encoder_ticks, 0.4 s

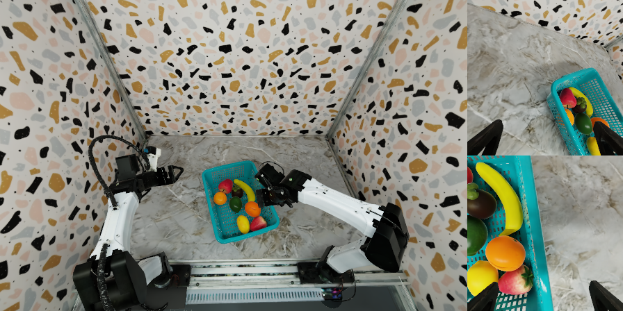R joints 46 84 68 -59 15 37, 244 -117 144, 36 -1 -93, 11 -99 5, 93. L joints 15 67 53 -32 40 -2, 328 283 221, 68 -49 -54, -21 -84 49, 94. Camera -125 59 857, 64 -3 -76, -2 -100 2
2569,3006,2823,1372,2220,2467,93,2223,2813,2654,1684,2508,2026,94

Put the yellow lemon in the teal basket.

2302,2862,2725,1473,2091,2141,93,2223,2813,2654,1684,2508,2026,94
